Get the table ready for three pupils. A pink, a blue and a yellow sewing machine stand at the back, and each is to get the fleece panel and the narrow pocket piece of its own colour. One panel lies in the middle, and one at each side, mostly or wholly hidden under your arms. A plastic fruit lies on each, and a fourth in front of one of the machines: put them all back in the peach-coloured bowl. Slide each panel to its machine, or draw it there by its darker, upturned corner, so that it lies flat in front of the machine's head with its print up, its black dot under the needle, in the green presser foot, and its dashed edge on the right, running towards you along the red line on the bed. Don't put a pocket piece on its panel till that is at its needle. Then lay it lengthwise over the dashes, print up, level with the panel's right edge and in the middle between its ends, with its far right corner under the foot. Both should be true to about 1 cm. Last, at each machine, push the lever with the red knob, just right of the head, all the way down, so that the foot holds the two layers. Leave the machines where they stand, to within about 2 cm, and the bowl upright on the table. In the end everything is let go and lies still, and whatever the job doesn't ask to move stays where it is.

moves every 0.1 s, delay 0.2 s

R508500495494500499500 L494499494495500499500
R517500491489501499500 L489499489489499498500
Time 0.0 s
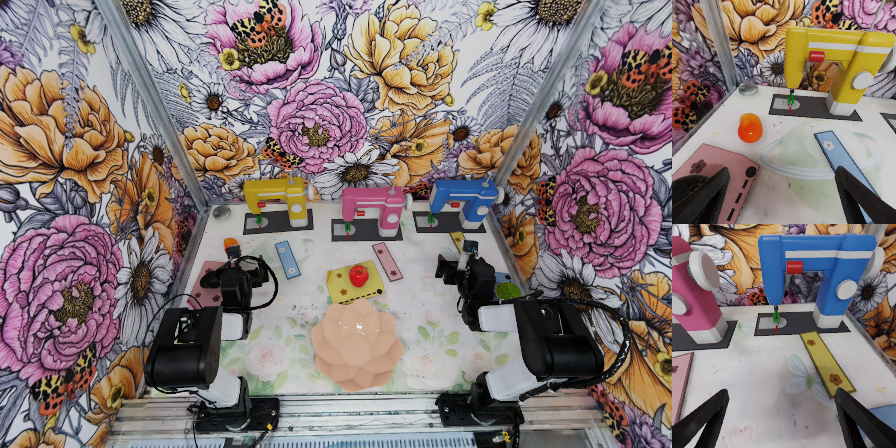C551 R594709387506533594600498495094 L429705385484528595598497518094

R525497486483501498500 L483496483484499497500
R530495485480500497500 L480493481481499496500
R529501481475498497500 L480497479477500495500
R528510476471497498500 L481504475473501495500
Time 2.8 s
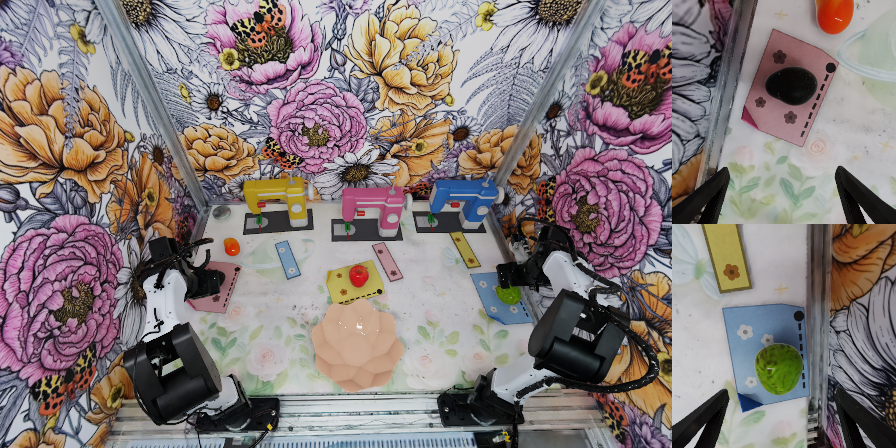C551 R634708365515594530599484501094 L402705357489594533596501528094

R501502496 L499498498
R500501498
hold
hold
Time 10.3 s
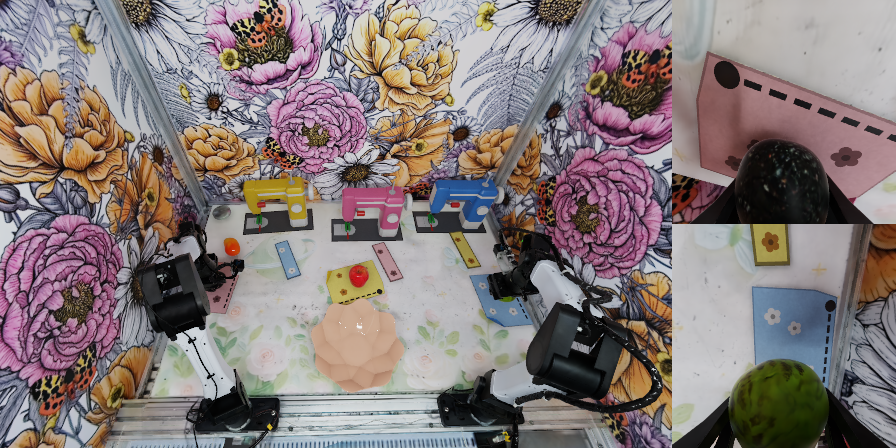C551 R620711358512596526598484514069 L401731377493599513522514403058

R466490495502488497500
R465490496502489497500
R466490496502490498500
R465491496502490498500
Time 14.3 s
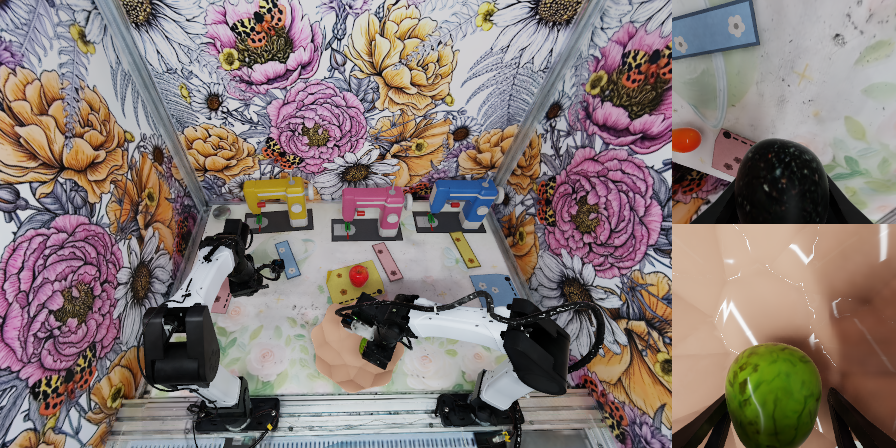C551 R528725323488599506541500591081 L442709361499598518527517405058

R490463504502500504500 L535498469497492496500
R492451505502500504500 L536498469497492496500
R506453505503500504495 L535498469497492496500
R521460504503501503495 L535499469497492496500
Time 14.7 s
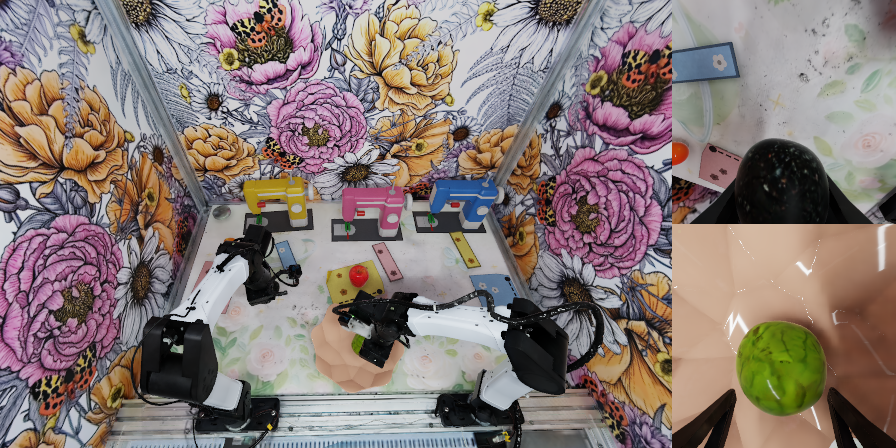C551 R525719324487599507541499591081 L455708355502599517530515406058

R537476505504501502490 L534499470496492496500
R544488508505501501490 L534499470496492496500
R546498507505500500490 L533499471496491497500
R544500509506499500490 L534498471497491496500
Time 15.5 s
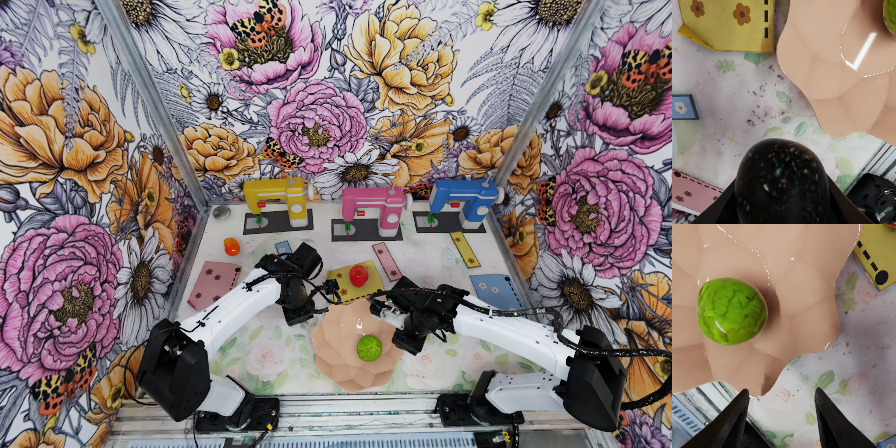C551 R548713326485598513546496589055 L480707340507599512535509407058

R537497513508497502490 L535495479498492496500
R538498512508497503490 L536496481498492496500
R537498511508496503490 L536501481497492496500
R536498510508495503492 L536505481497492496500
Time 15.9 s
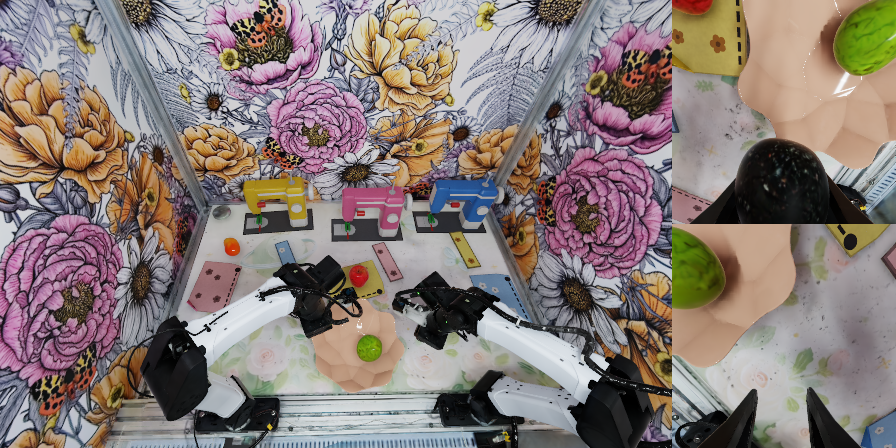C551 R562713330485597519549491587040 L492706333510599511538507408058

R535498510508494502500 L535512483498492495500
R535498510508494502500 L534517485499492495500
R535499510508494502500 L526527491500493496500
R535499510508493502500 L518537495499494497500
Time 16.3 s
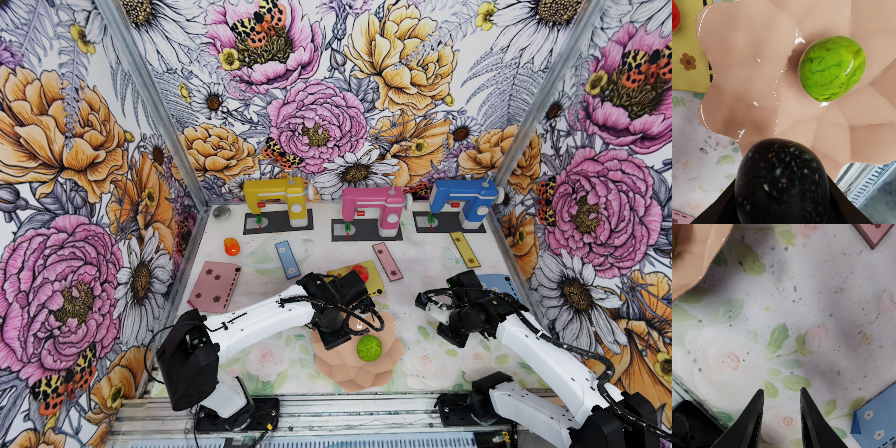C551 R576714332484596524552488585033 L504709326512599509542503409058

R535499511508493502500 L507544498499495498500
R534498512509492502500 L503545500500496498500
R534498513509492502500 L503537501501498498500
R534499513509492502500 L504531502501499497500
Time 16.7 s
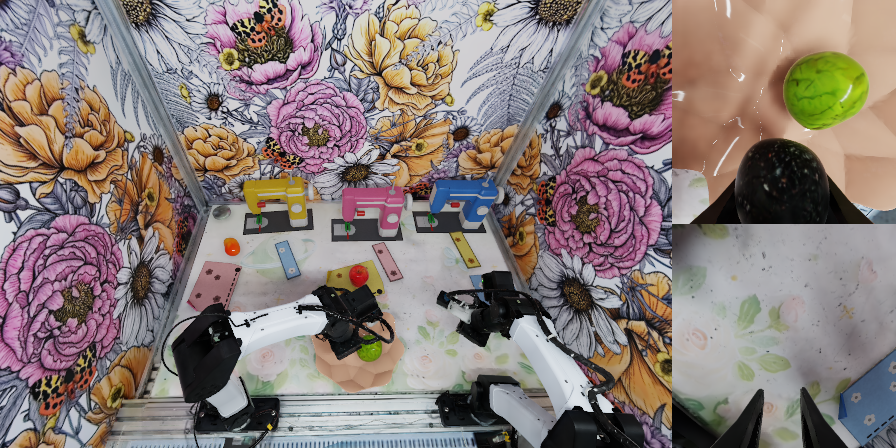C551 R590715334484594528554485582033 L507721325511599508545502411058

R535499514510492502500 L504519502502499497500
R536496516511492501500 L502511500
R538493519512493500500 L501505500501499498514
R539489521513493499500 L499504499500500499514
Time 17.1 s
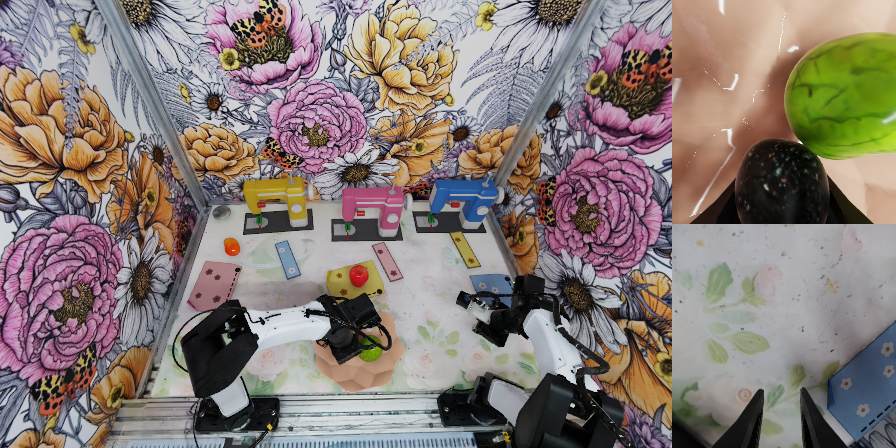C551 R602719335480594529555487582033 L508727325513599509546502411058

R528489519512494499500 L498504498500500500509
R524490516511494499500 L496505497
R521491514509495499500 L496504497
R523491513508497499500 L496503498
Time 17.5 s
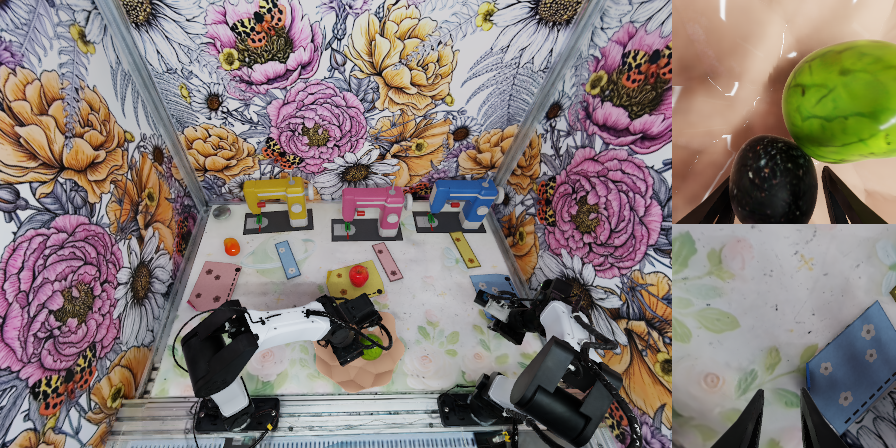C551 R612719338479592534554481582033 L509728326515598510546502411071

R521491512508498499500
R518491510507498499500
R515492510507498499500
R514492509506498500500
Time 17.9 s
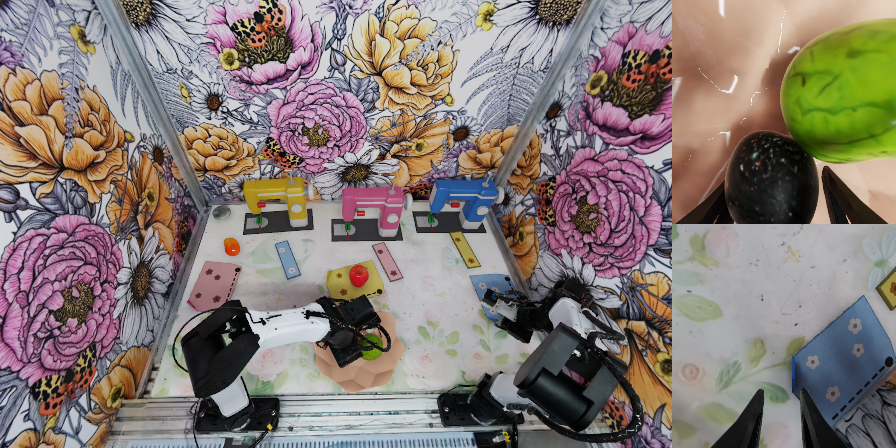C551 R618719340478590537553479582033 L508729325514599509546502411071

R513492509506498500500
R513491509506499500500
R513491508506499499500
R511492508505499499500
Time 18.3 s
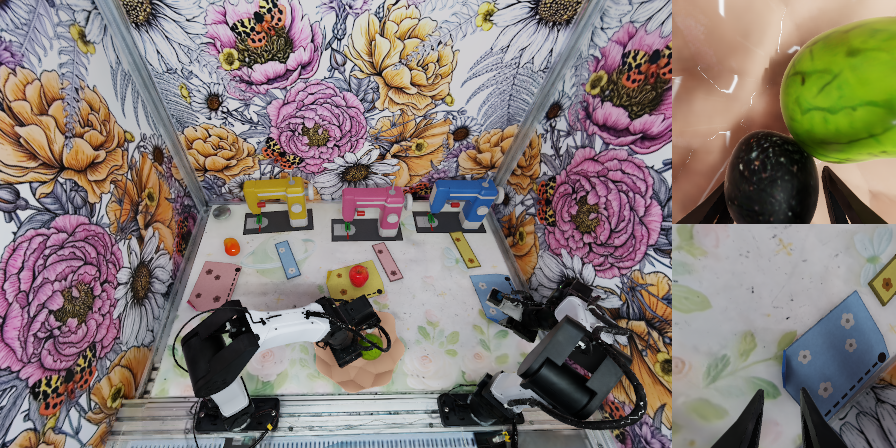C551 R621719341478590539552478582033 L508729325514599509546502411071

R508492507505499499500
R506492507504499500500
R505491506504500500500
R505491506504500500500
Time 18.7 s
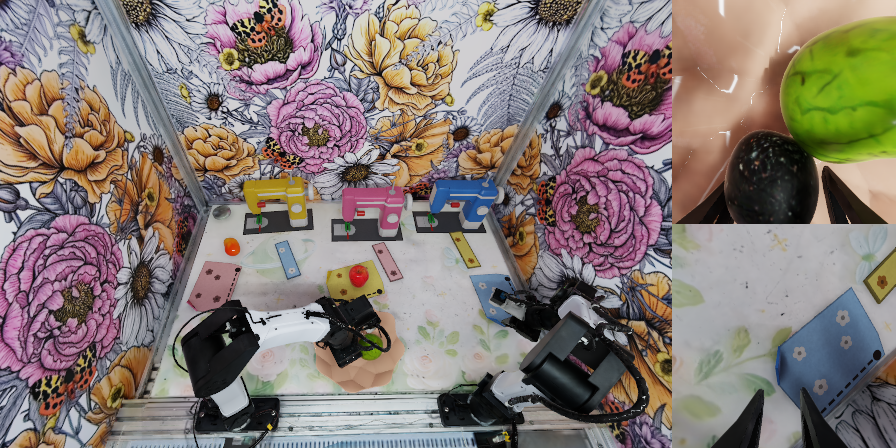C551 R622719341478589539552477582033 L508729325514599509546502411071

R504492505504500500500
R503493504503500500500
R501496502
R500497501
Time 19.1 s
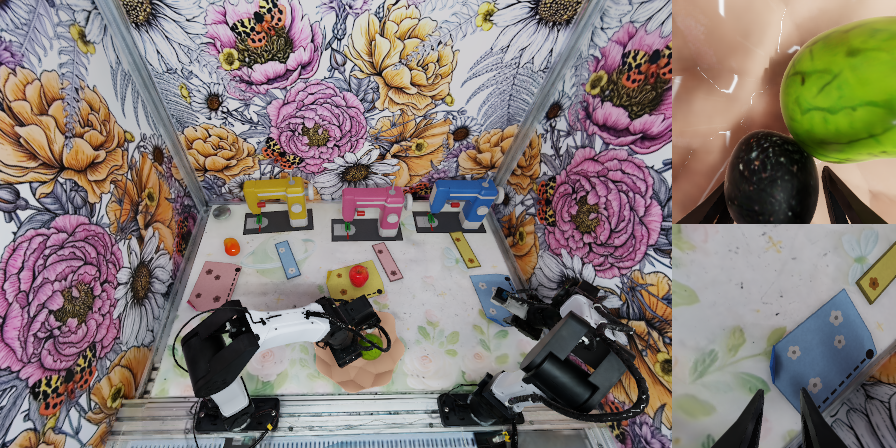C551 R624718342478588542552474582033 L508729325514599509546502411071

hold
hold
hold
hold
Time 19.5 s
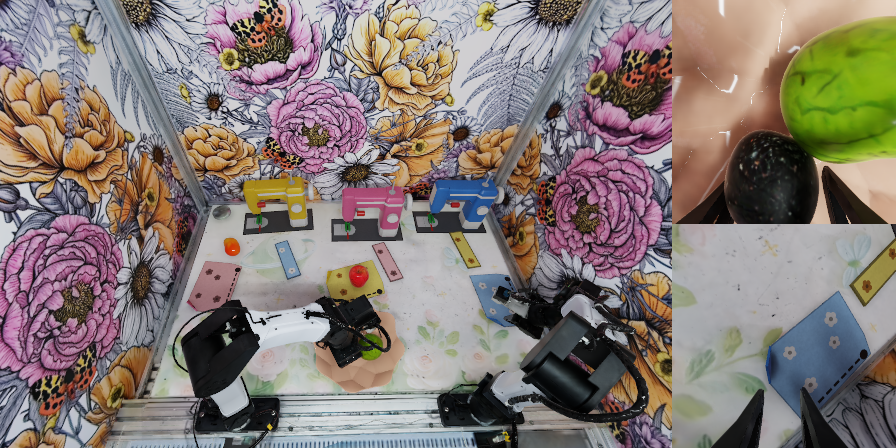C551 R624717343478588543552473581033 L508729325514599509546502411071

hold
hold
R498510500 L500489500
R495519500 L500479500
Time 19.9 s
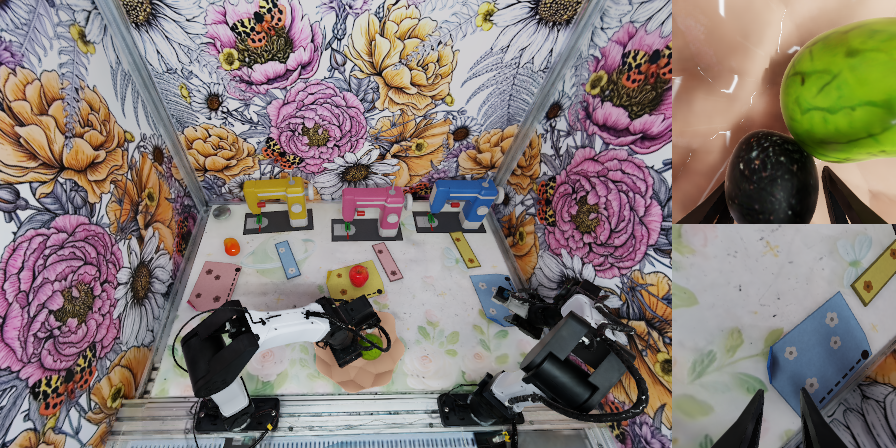C551 R624717343477588542552474582033 L508728325514599509546502411071

R493530501 L500467500
R492538502 L504457502
R494538506 L505457510501499499519
R497534509 L504461516501499500519
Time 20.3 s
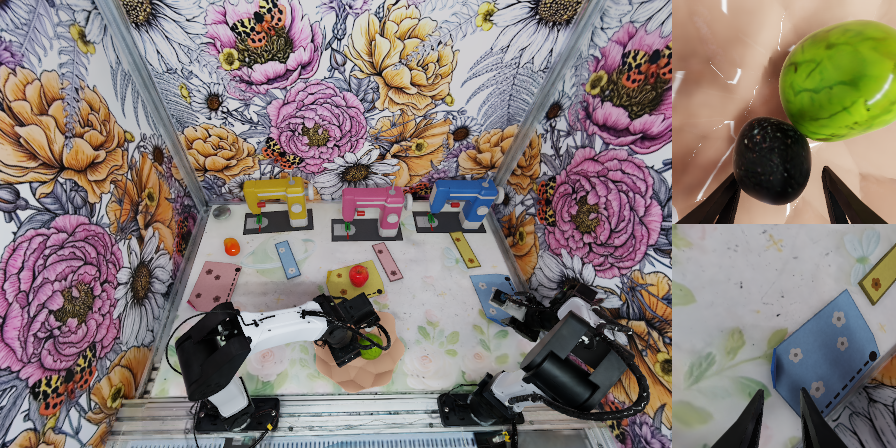C551 R622723342477588542552475582033 L508721325514599509546502411071

R500522508502502498500 L504474525501499501515
R501512506502502498500 L504484533502499502505
R501506504501502498495 L505495538502500502500
R499505502500501499495 L507502540503501503500
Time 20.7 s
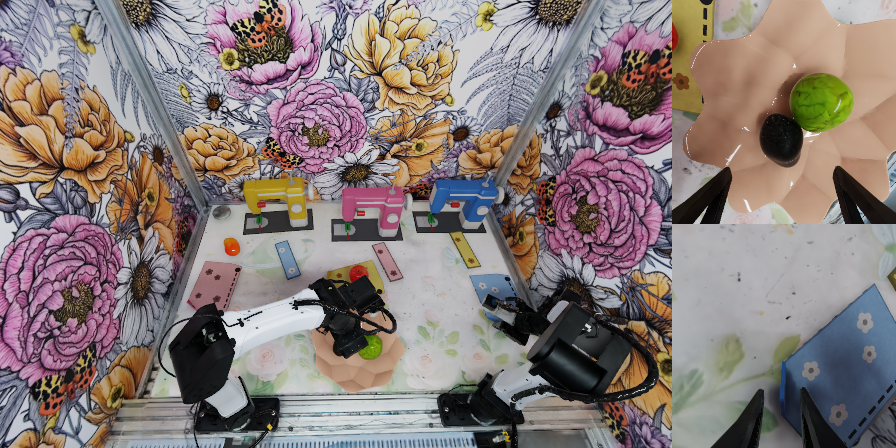C551 R621730344477588542552474581033 L510710331517598512548503413093

R497506500499500500490 L509502542503501502500
R496506499499500500490 L511500544504502500500
R497506498499500500490 L512498545504502500500
R497505498498501500490 L512499545504501500500
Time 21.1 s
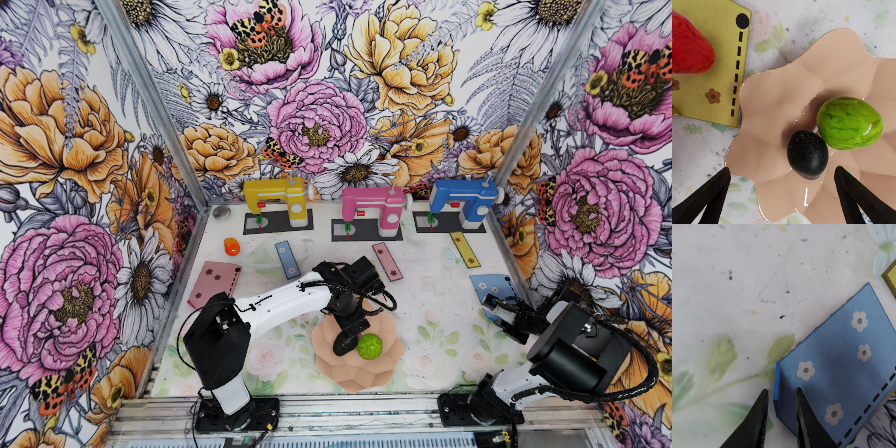C551 R621731344478587543552473581020 L511710343516598514550504413093

R500503499499501500492 L513499546505501499500
R501501500499500500494 L511500545504501500500
R501501498499500500495 L510500545504501500500
R501501498499500499495 L511500545504501500500
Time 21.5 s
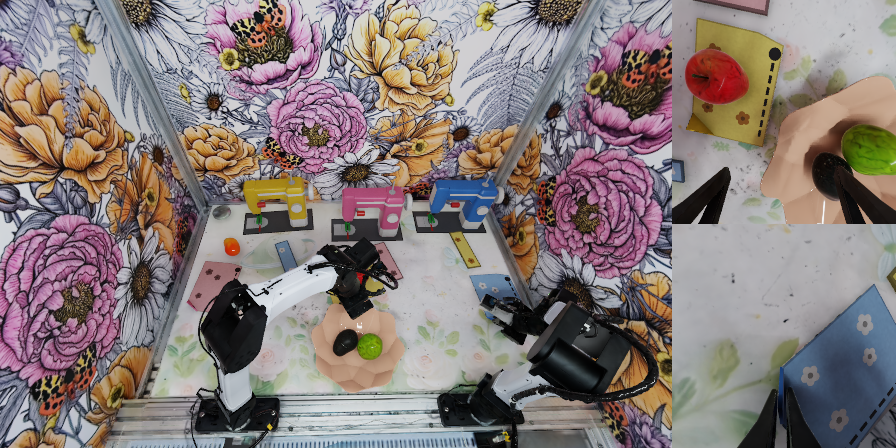C551 R621731344477587543553474581007 L514709356517597517551507414093

L508501532503501500500
L507502528503501501500
L506503525
R501500498499500499505 L507502528503501501500
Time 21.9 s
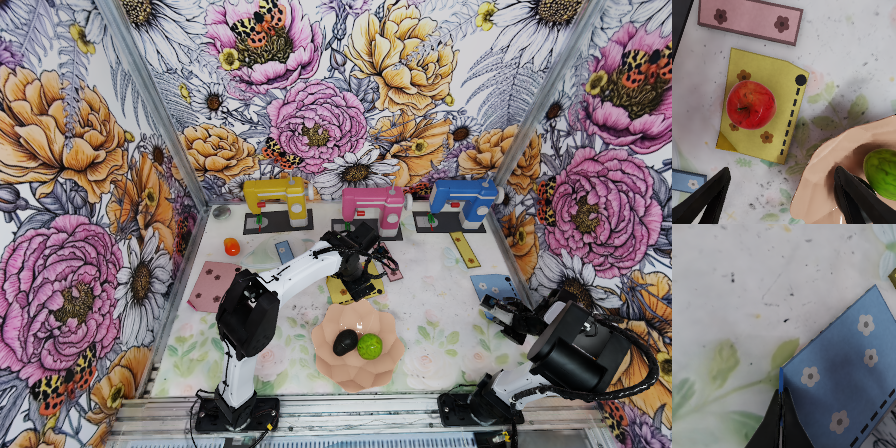C551 R621732344477587543553474581003 L516708366518596521551509415093

L505504525
L503504521
L503504518501501501500
L503504517
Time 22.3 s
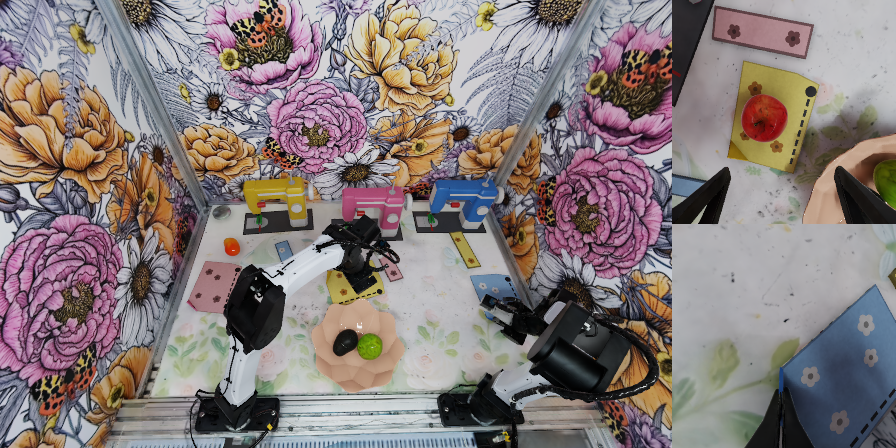C551 R621732344477587543553474581003 L518707372518596522551510415093

L503504517501500501500
L503505517
L504505517502500501500
L502505514
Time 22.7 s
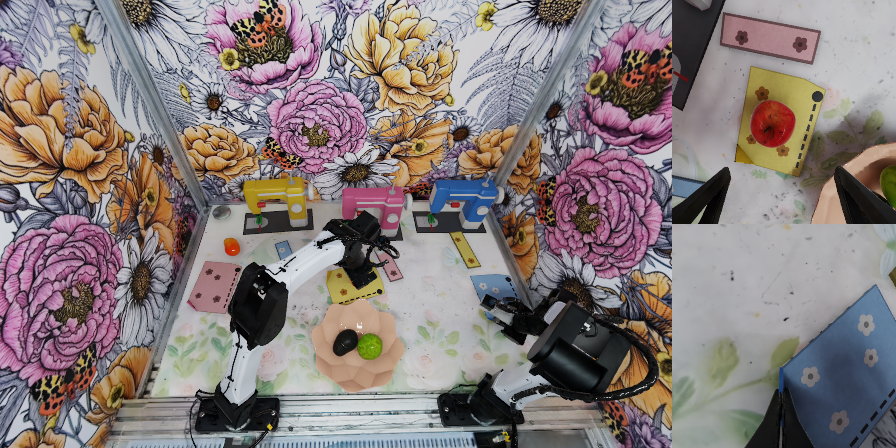C551 R621732344478588543552474581003 L518707375519596523551511415093

L502505511
L502505510
L502505510
L502504510
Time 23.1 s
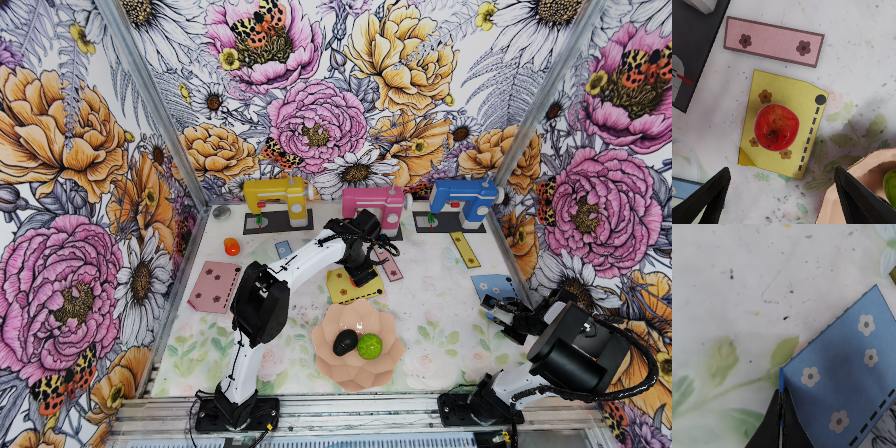C551 R621732344478588543552474581003 L518707376518595523551511415093

L503505510
L502504508
L501503505
L501500503
L501498502
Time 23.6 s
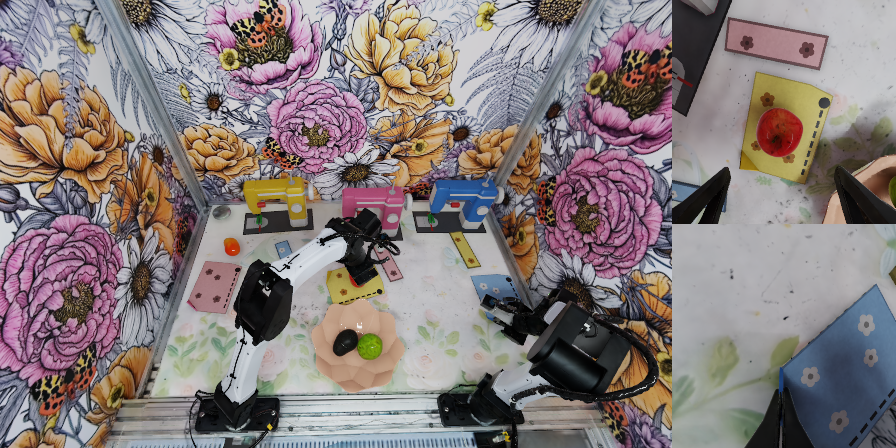C551 R621732344478588543552474581003 L519709378518596523551511415093

L501498502
hold
hold
hold
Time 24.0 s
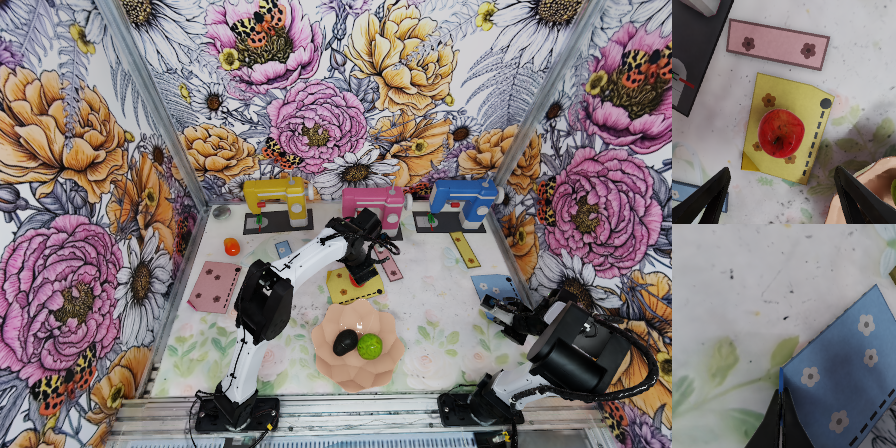C551 R621732344478588543552474581003 L519708378518595524551512415093

hold
R492494501 L500509502
R485489501 L501518504
R472487502 L501529505
R461489502501501503500 L500539504499499500500
R455494501500502504500 L500544503
R455498502500503505500 L502543503
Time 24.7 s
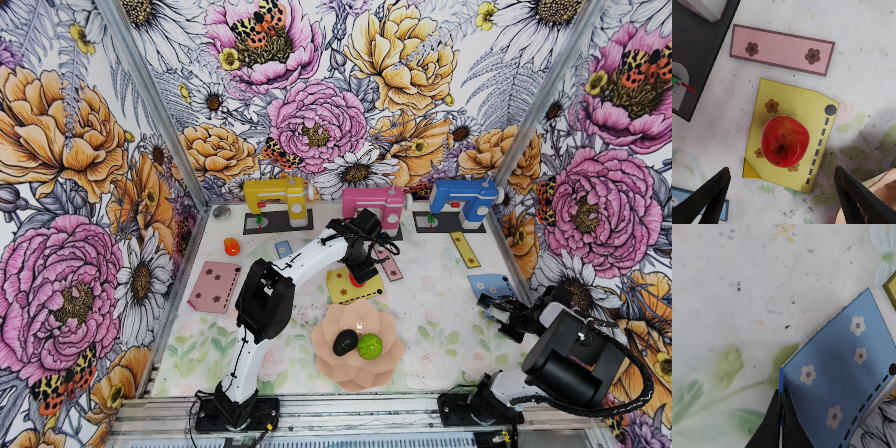C551 R615728345481588543549470582003 L519713381519595525551512415093

R457499504500504505500 L503537504
R459498507501505504500 L504532503
R461497512502505503500 L502522501500500500495
R462496515502505503500 L500513499500500500495
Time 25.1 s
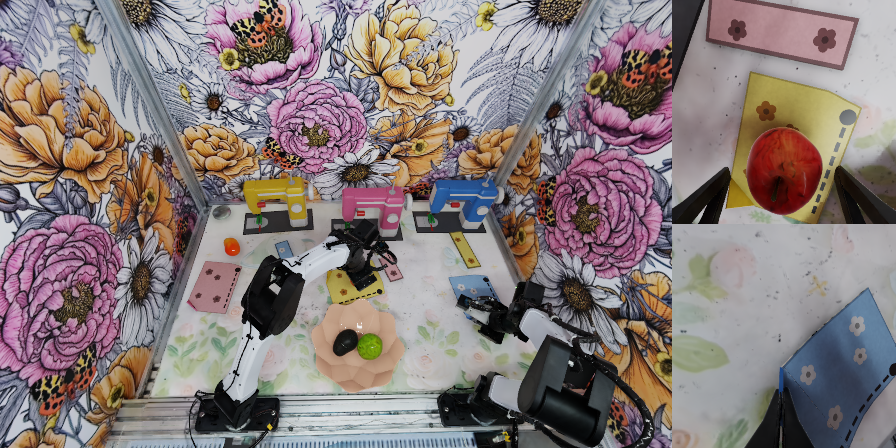C551 R600729343479589540547474584003 L520724382518595525552512415093

R465496522502506503500 L499508497499500500490
R467496527503506503500 L498507495499500500490
R472496535503506503500 L497507494498500501490
R477495543504506503500 L496508494498500501490
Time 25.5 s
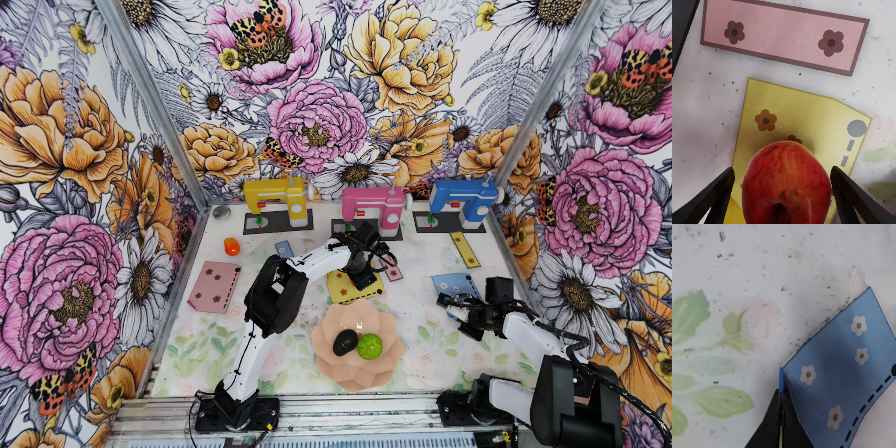C551 R587729346478590538546475585003 L521726383519595526552513415081

R482490553506507503500 L497505495498500501490
R483487559508506503500 L498503496499500501490
R484487559508506503500 L499500498500500500490
R484489558507505504500 L499500498500500500490
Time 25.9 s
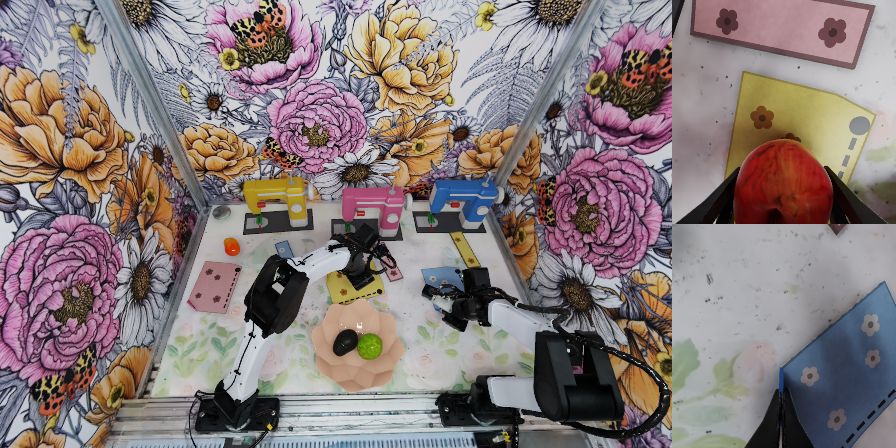C551 R581731355480591536548477585003 L520728382518595525552512415067

R485490556507505504500 L500500499500500500490
R485491556506504504500 L499499499500500500490
R484493555506504503500 L499499498500500500495
R484495554506503503500 L499499498499500500495
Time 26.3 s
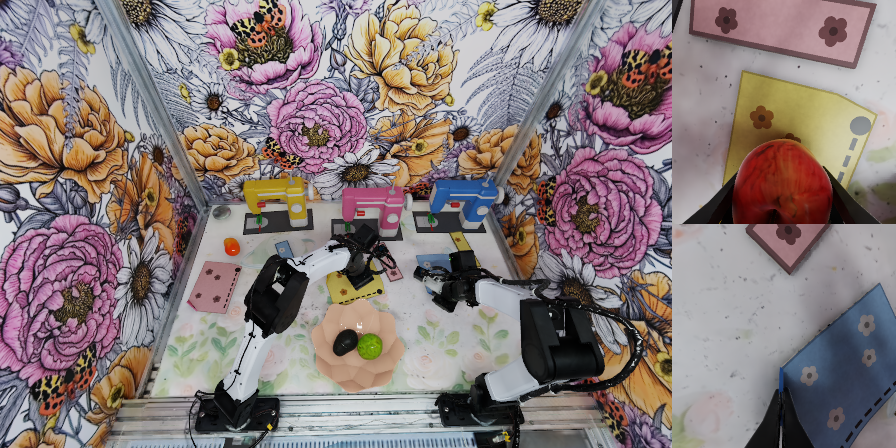C551 R578730369481590538552476582003 L520728382518595525552512415064

R484496553506503503500 L499499499499500500495
R484496553505503504500 L499499499499500500505
R484494554505503504500
R483493553505503504500
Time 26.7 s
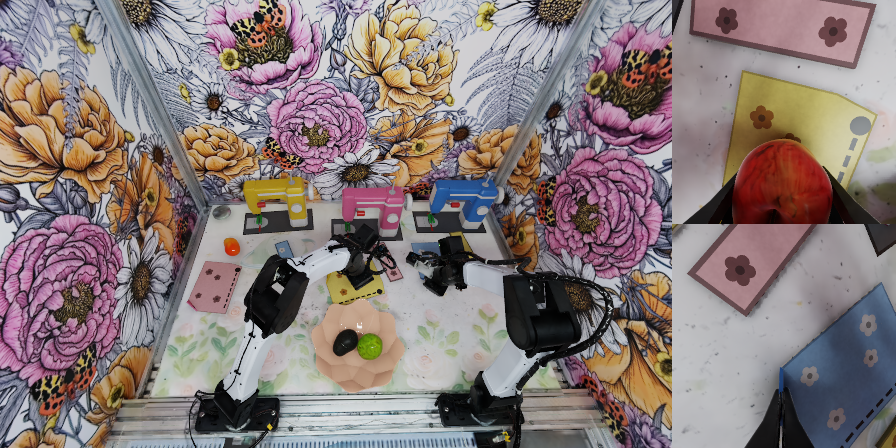C551 R575731382483590540554475581003 L520728382518595525552512415064

R483494548504503503500
R483496542502502503500
R486498532501502503500
R487500527501502503500
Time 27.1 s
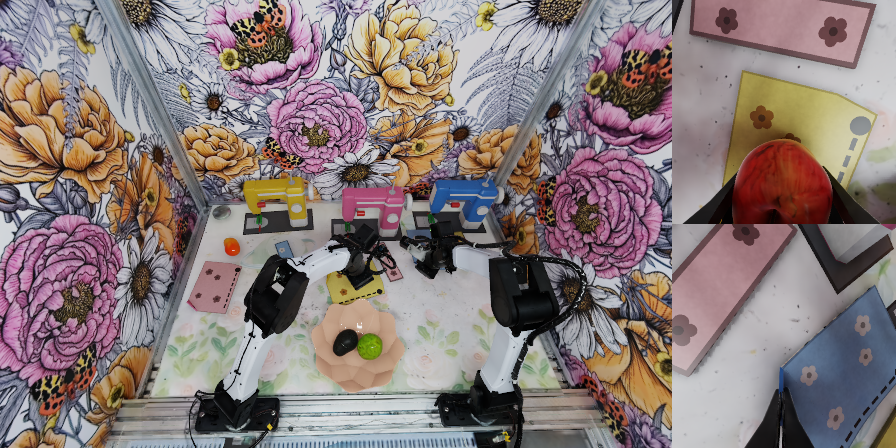C551 R571730397483589543556472578003 L520728382518595525552512415064

R488502522501501503500
R488502522501501503500
R488501521501500503500
R489499518501500503500
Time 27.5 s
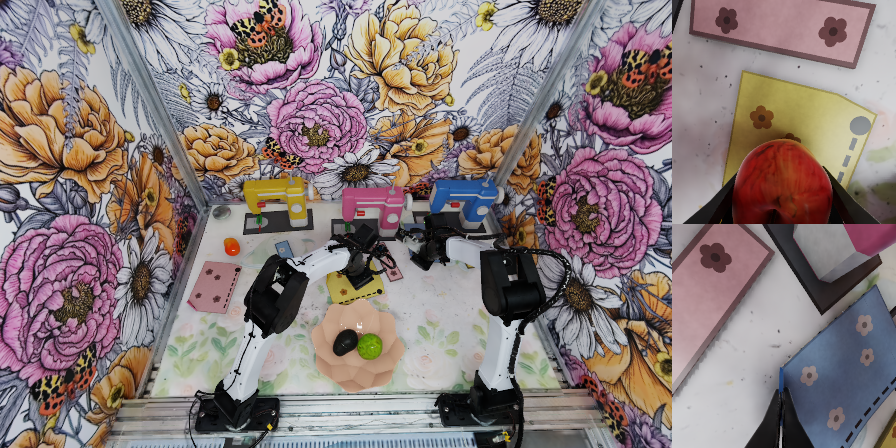C551 R569731403484589543557473578003 L520728382519595525552512415064

R489499516502500503500
R489501514501500503500
R489501515501500503500
R488501516502500503500
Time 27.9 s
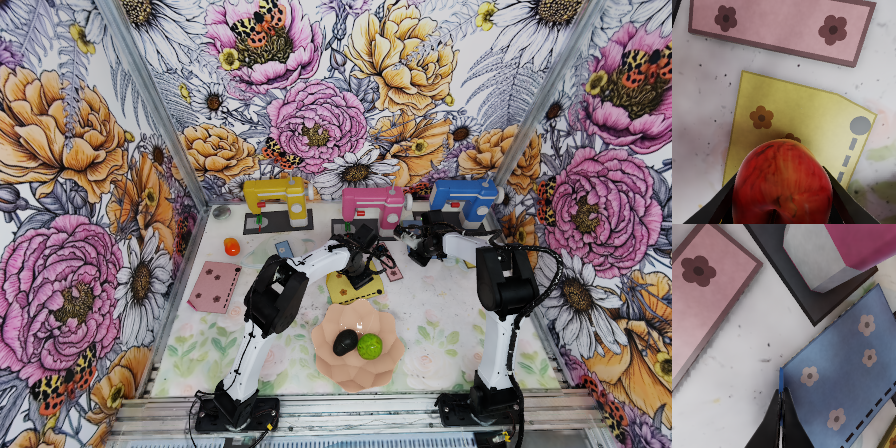C551 R569732406484589543557473577003 L520728382518595524552512415064

R489502514501500503500
R490502510501500503500
R491502509501500503500
R491502506501500503500
